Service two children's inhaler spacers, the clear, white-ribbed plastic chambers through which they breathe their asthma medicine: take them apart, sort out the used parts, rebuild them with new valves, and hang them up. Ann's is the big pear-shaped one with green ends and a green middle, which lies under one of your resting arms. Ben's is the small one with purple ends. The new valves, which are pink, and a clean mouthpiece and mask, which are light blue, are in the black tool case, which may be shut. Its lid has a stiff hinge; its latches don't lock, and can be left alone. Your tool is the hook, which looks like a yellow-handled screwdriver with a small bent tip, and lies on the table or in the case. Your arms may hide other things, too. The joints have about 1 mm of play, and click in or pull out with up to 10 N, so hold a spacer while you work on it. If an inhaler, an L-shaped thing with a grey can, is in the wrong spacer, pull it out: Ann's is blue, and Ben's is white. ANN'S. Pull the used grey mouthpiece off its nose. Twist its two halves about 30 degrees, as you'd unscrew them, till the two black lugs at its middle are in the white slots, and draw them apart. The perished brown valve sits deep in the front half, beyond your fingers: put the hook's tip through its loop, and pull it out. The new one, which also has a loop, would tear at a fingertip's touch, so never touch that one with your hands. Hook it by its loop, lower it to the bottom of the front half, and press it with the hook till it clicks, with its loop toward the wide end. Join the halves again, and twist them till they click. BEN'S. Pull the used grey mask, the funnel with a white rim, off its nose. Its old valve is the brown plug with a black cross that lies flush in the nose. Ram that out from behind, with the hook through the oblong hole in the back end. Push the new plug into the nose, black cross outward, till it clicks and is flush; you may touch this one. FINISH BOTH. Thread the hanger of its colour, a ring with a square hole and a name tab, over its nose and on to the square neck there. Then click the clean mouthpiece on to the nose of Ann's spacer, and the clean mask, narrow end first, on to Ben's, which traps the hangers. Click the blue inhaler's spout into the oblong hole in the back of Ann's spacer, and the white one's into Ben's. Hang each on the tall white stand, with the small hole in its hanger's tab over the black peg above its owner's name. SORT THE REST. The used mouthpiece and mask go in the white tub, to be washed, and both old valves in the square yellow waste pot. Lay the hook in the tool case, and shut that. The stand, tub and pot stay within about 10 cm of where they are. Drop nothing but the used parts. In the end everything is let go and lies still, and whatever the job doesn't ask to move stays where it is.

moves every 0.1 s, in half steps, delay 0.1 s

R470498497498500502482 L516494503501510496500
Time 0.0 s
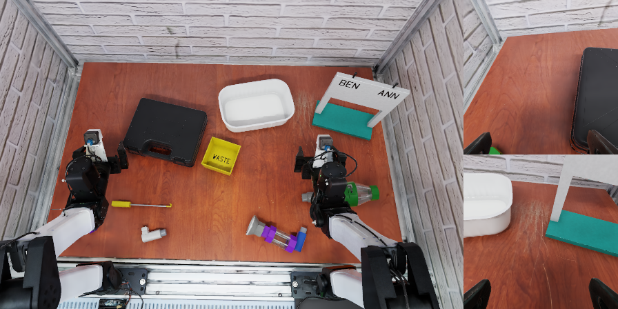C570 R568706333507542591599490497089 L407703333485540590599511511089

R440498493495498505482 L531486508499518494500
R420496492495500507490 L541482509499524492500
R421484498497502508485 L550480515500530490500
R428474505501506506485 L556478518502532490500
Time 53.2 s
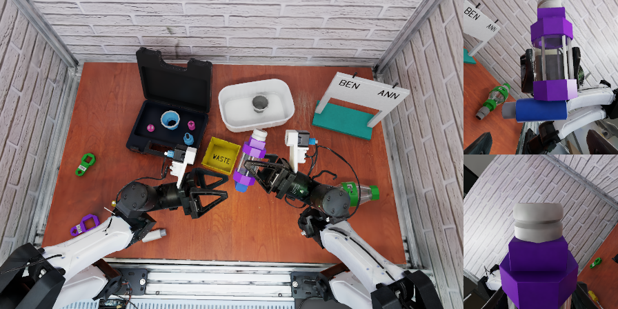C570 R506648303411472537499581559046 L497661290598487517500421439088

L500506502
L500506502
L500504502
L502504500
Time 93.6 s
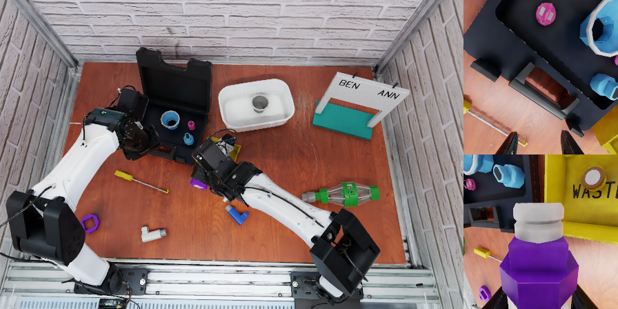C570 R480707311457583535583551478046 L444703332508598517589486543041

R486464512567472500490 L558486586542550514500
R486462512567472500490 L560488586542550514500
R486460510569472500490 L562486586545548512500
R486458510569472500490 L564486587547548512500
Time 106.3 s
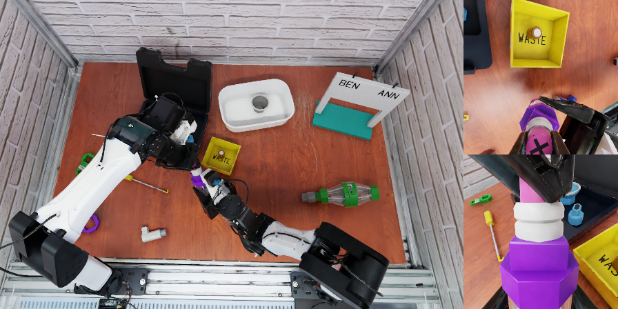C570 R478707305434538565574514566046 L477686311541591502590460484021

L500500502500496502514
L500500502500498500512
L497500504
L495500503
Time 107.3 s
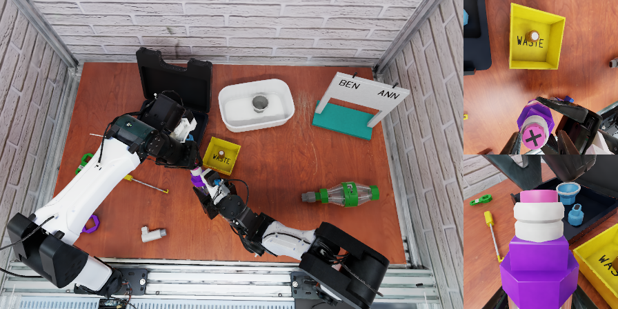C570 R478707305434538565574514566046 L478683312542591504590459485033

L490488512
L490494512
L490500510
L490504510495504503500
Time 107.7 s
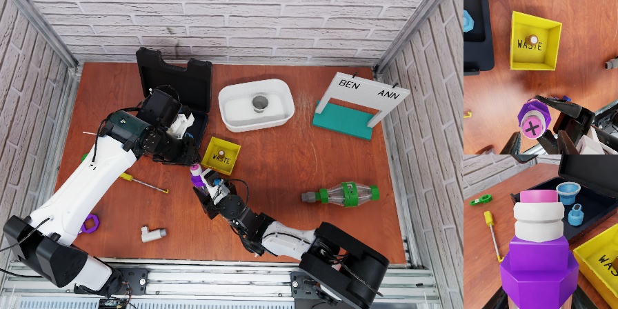C570 R478707305434538565574514566046 L477680313542591506590459484033

L492506511495504503500
L492506511495506503500
L492510509493504503500
L494512509493504503500
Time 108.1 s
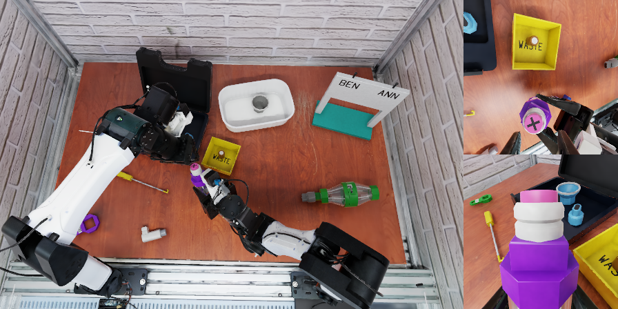C570 R478707305434538565574514566046 L476678314542591505590460484033

L497516508494504501500
L499516508494502501500
L499516508494502501500
L499516506494502501500
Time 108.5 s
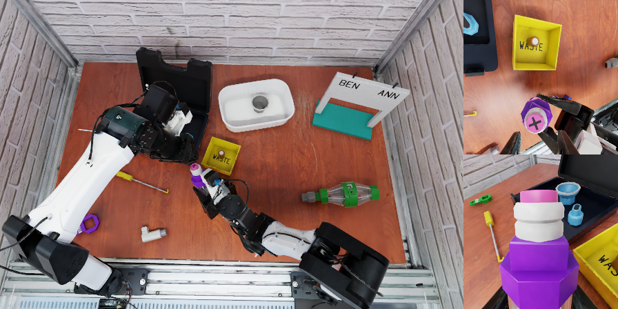C570 R478707305435538566574514566046 L476678314541591505590460483033

L499512504
L500504502
hold
hold
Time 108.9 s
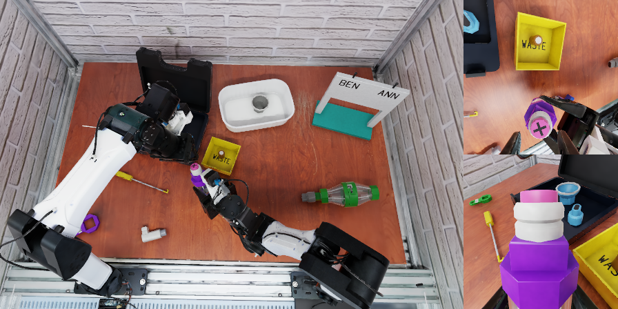C570 R478707305435538566574514566046 L475680315541591503590460483033

hold
hold
hold
L500502500500500500466
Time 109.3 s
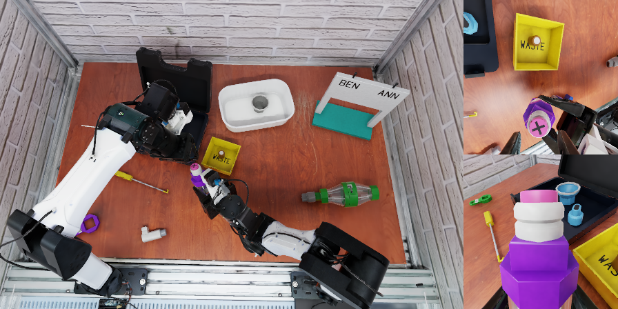C570 R478707305435538566574514566046 L475680315541591503590459483033

L500502500500500500466
L500502500500500500488
hold
hold
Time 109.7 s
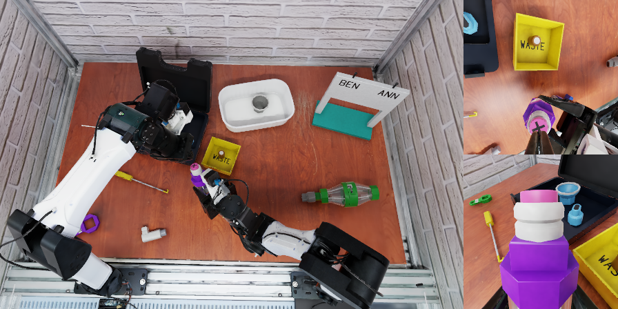C570 R478707305435538566574514566046 L475680315541591503590459483000

hold
L503512492
L508522487
L510530479
L512524480
L513508484
R498494502502500502490 L512496490507500497500
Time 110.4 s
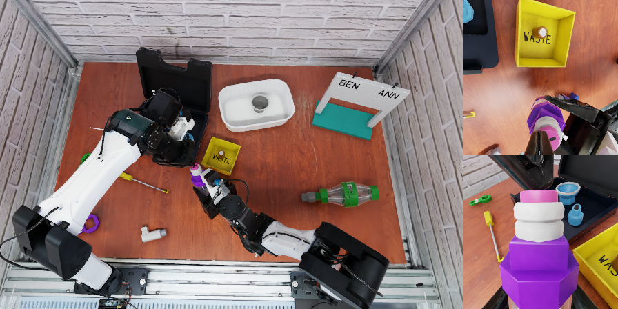C570 R479708305435539565574514566046 L476687313540592499590460484000

R495484503505500507490 L508490487
R495478505506502509490 L507494483502500500500
R493472507506502509490 L506498479
R490468508508502512490 L506500479
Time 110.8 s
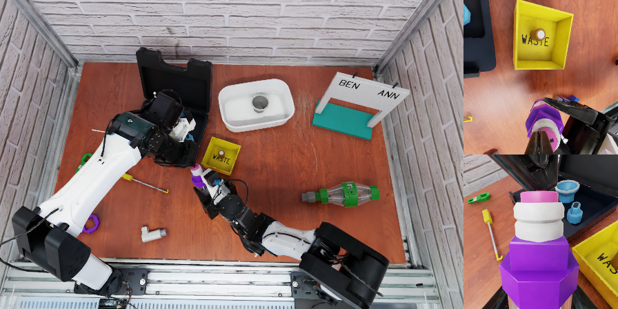C570 R479708305435539566575514565046 L476687313541591501590460484000

R490462510510500514490 L505504474498500502500
R490460510510500514490 L503502474
R488460510510500514490 L503502474
R486460508510500514490 L503502474
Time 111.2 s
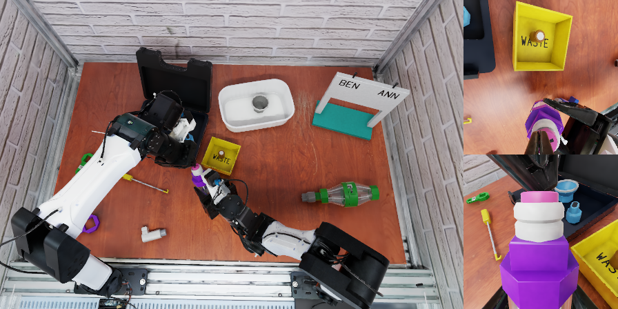C570 R479708305436539566575514565046 L477687313541591502590460483000

R486460508510500514490 L503502474
R486460508510500514490 L503502474
R488460508510500514490 L502500476
R488462508510500514490 L501496484
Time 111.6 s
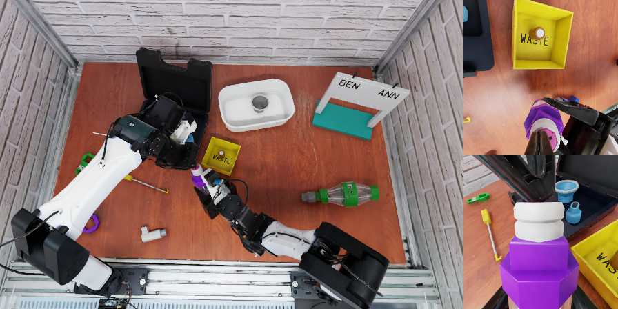C570 R479708305436539566575514565046 L477688311541591502590460483000

R488464508508500514490 L501500486
R491466506508500512490 L498504487493500503500
R491470506506500511490 L500508488493502503500
R491472506506500511490 L500508488493502503500
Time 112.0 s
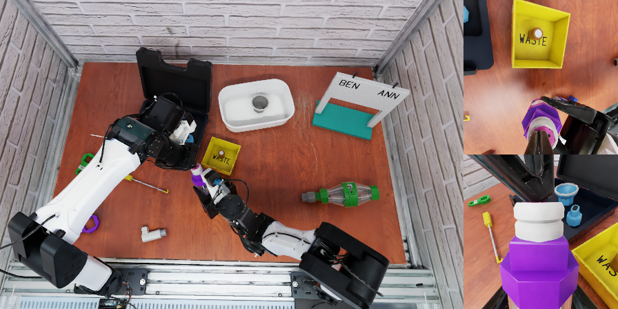C570 R479707306435537566575514565046 L477686311541591503590460483000

R491472506506500509490 L498508487493502503500
R491472504506500509490 L498508487493502503500
R491472504506500509490 L500508488493502503500
R493472507506500509490 L500508488493502503500
R493472507506500509490 L498508487493502503500
R491472506506500509490 L500506488493502503500
R491474504506500509490 L500506488494502501500
R491474504506500509490 L498508487494502501500
R493474507506500509490 L500508488494502501500
R493474507506500509490 L500508488493502503500
R493476505504500509490 L500510488493502503500
R491476504504500509490 L500510488491502503500
R493476505504500509490 L500510488493502503500
R493476505504500509490 L500510488493502503500
R493476505505500507490 L500510488491502503500
R491476504505500507490 L500510488491502503500
R493478505505500507490 L500510488491502503500
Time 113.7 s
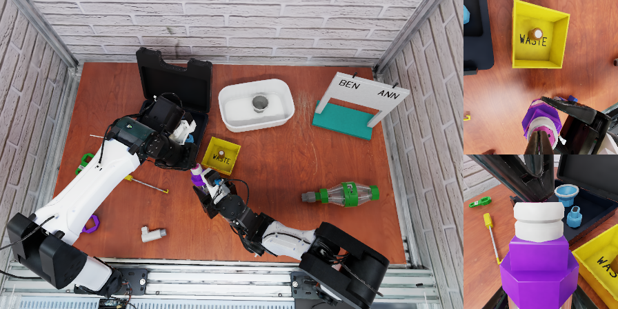C570 R478706306435536566574514565046 L477686311541591504590460483000

R493478505505500507490 L500512488492502501500
R495480503505500507490 L500514488492502501500
R495480503505500507490 L500514488492502501500
R495480503505500507490 L500514488492502501500
R495482503505500507490 L501514486492502501500
R495482503505500507490 L502514488492502501500
R495482503505500507490 L502514486492502501500
R495482503505500507490 L502516486490502500500
R495482503505500507490 L502516486490502500500
R495482503505500507490 L502516486490502500500
R495482503505500507490 L502516486490502500500
R495482503505500507490 L502516486490502500500
R495482503505500507490 L502516486492502501500
R495482503505500507490 L502516486490502500500
R498490502503500505490 L499506494492502501500
R498496500502500502490 L498496500494502501500
R500500498 L497490504494502499500
R503504496 L497496504494502499500
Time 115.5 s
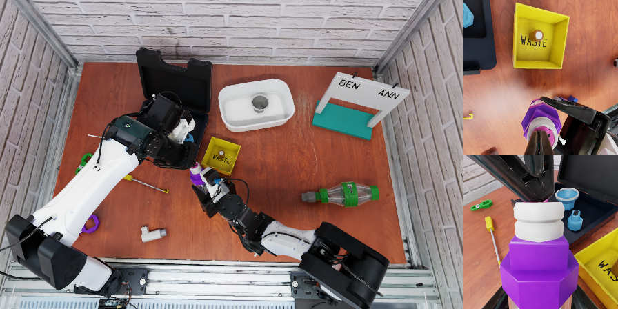C570 R477704306434534567574515565046 L476683312540592505591461483000

R507516495497500495490 L499500506494502499500
R509526494495500493490 L499502508494502499500
R512530492494500491490 L498498512494502499500
R512538490492500488490 L498500514
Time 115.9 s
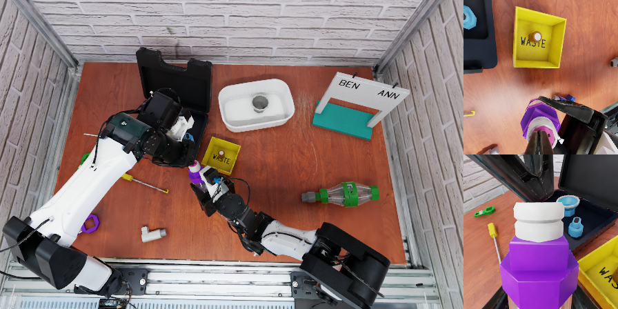C570 R477702307433531568574516566046 L476681312540592505591461483000

R514546488490498486490 L497498518496502497500
R516550489490498486490 L497500518
R517552487490498486490 L497504516
R517554485488498486490 L499506516
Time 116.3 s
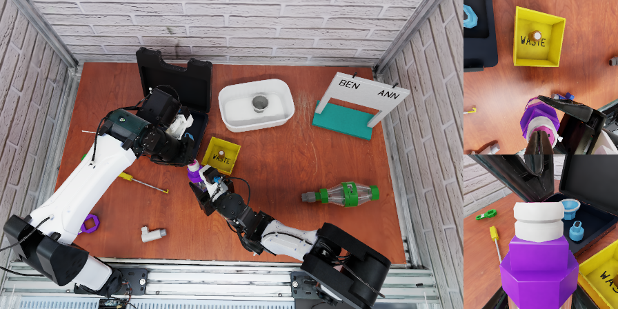C570 R476701307433530568573516566046 L476680312540592504591461484000

R517556485489498484490 L499508516
R517556485489498484490 L499508518
R517556485489498484490 L499508518
R517556485489498484490 L501508516
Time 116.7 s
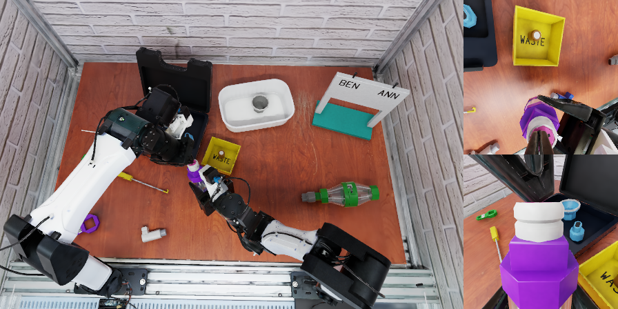C570 R476701307433531567573516566046 L476680312541591502590460484000

R517552485490500486490 L501504516
R515548486492500486490 L501500514
R514542488492500488490 L499496514508500499500
R514538492494500489490 L499490514508498499500
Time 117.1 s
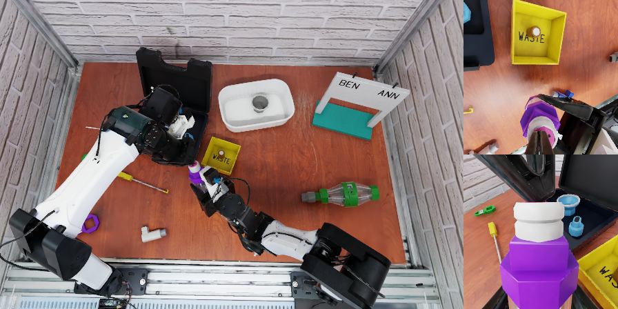C570 R477702306433532567574516566046 L476682312541591499590459484000

R512538492494500491490 L499490514508498499500
R512538492492500488490 L498490514508498499500
R509538494492500488490 L498492512508498499500
R509536494492500488490 L498492512506498499500
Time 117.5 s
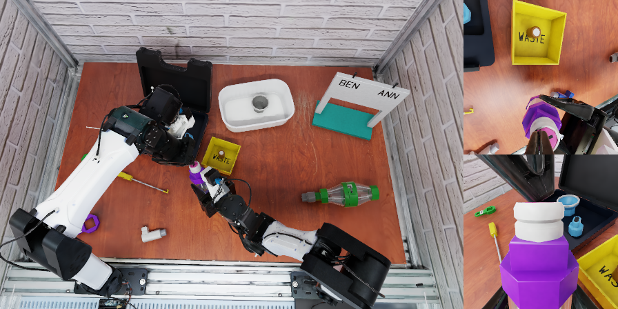C570 R477702306433532567574516566046 L476682312541591500590460483000

R509536494492500488490 L499492508
R507534495494500489490 L497492506
R505526497495500493490 L497492504
R502514498 L498492502
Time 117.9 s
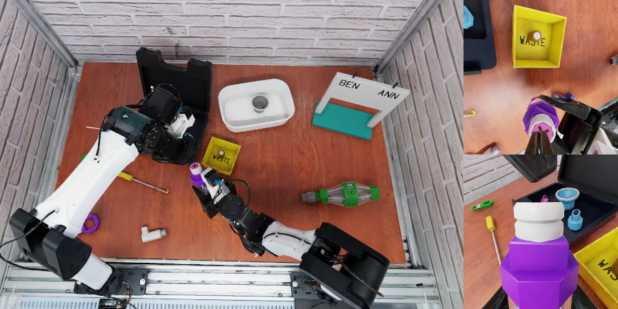C570 R478706306434536566574515565046 L476682313541591501590460483000

L500492500
R500496500 L500492500
R500494500 L500492500
R500496500 L500494500
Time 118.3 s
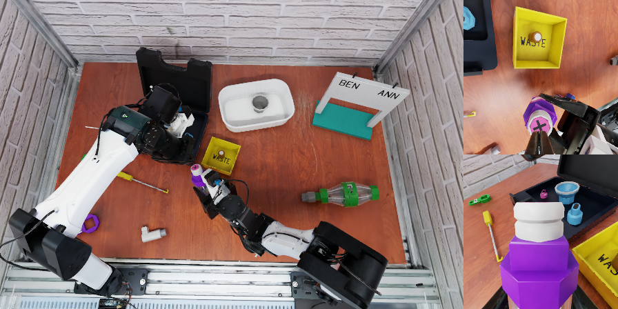C570 R479708305435537566574514565046 L476682314541591501590460483000

R500494500 L500496498
R498494502 L500496498
R498494502 L500496498
R498494502
R498494502
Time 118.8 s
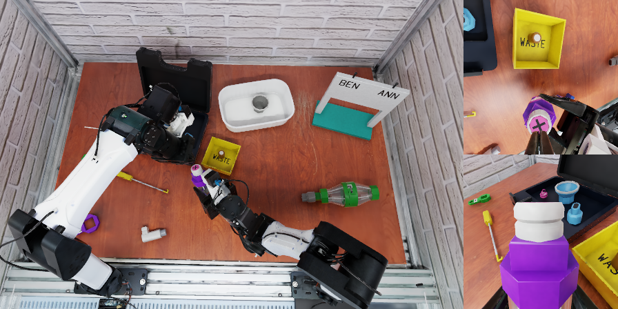C570 R479708305435538566574514565046 L476681314541591502590460483000

R498494502
R498494502
R498494502
R479492494506490503490 L472506507502502502514
R459492489511480504490 L442512516505506507510
R444490484515470505490 L419518522506508509507
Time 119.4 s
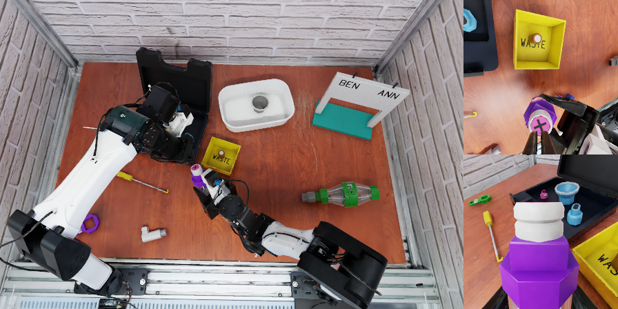C570 R478707305433536565573514567046 L473681316541591504590460483012

R433492480517464505490 L410526516504510511508
R425482476519462507490 L409534506502512513509
R421476474521460510490 L413536501500512512505
R422476470523460508490 L413538497500512512511
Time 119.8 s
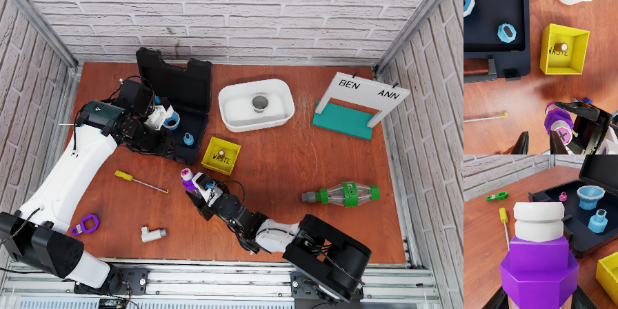C570 R469709303424532556562511578046 L458683320538592507592464481019

R424480470521460508490 L412538492500510512511
R424482468521460508490 L413538488500510512505
R426484468521460508490 L414538482500510512511
R429484467521460508490 L416538479502512513511
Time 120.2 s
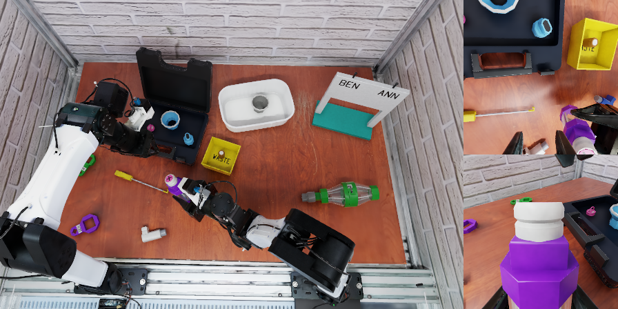C570 R459708300414526544547505588046 L444687320533594508593469481035

R431486467521460508490 L417540477502512513506
R431486467521460508490 L419540473502512513512
R431488465521460508490 L420542471502512513512
R433490466519460507490 L422544468502510513506
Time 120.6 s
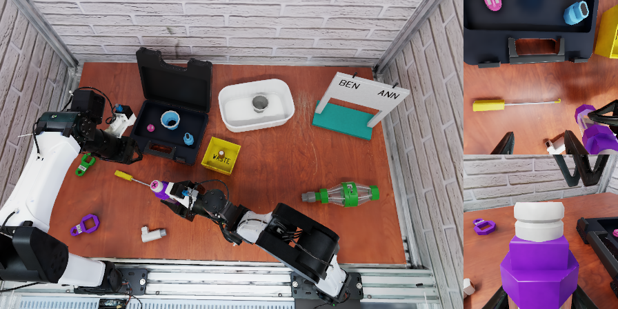C570 R450707297408521532533500594046 L432691317529595509594474479049

R433492464519460506490 L426544460504510513512
R433494464519460506490 L427546456504510513512
R436496462519462506490 L431544455504512513506
R437502464518464503490 L434544451504512513511
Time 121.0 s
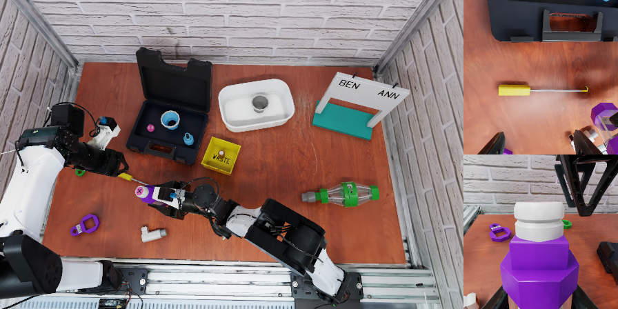C570 R439704294402513516515491598046 L418696310522597511596480478063

R441508467516466501490 L438546448504512513511
R440510471514468501490 L439546442504512513505
R460514476509476497490 L444546437504512511500
R477518480505484495490 L449546434502512511500
